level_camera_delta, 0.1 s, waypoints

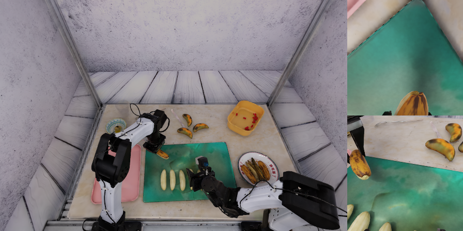R 85 776 365, -43 35 83, 90 11 41, 52. L -95 813 486, 2 100 5, 57 -5 82, 23. Camera 888, -1 75 66, 100 1 0

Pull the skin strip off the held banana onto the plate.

R500500500500500501501 L617492480496556504499
